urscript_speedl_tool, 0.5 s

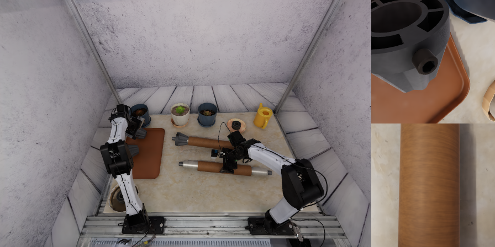R 160 841 410, -48 88 7, 13 -1 99, 82. L -332 800 641, 20 88 42, 42 -47 78, 87. Camera 924, -4 76 65, 100 5 0

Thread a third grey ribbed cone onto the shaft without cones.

speedl(in_tool([0.001, -0.001, 0.000, 0.00, 0.00, 0.00]), a=5) # right
rq_move(12) # right
speedl(in_tool([0.026, -0.016, -0.008, 0.03, 0.02, -0.17]), a=5) # left
rq_move(0) # left
